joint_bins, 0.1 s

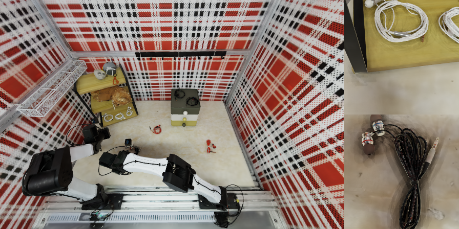R joints 76 136 119 -59 29 67, 209 178 76, 52 9 -85, 9 -99 -5, 42. L joints 15 92 34 26 -1 -1, 403 413 81, 81 23 -53, 27 -96 0, 40. Camera -51 -69 794, 64 0 -77, -1 -100 -1

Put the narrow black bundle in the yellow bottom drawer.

128 128 129 127 128 128 124 128 128 128 128 128 128 117
